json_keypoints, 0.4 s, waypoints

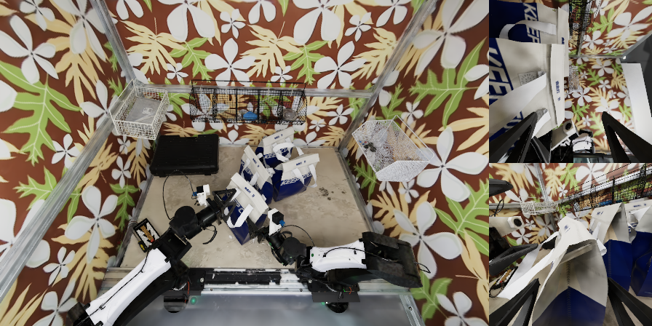R 197 -3 191, 85 53 -1, 52 -83 -19, 94. L 217 95 279, 64 -77 -1, 1 -1 100, 94. Camera -108 65 889, 63 -1 -78, 0 -100 2
{"right": {"points": [94.7, -65.8, 192.3, 167.2, 45.1, 202.3, 226.1, -50.2, 180.4]}, "left": {"points": [140.2, 187.0, 280.4, 217.6, 94.3, 335.8, 216.1, 95.1, 221.6]}}

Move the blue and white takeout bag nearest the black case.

{"right": {"points": [95.3, -64.3, 190.1, 168.6, 44.4, 198.6, 224.5, -44.3, 178.5]}}
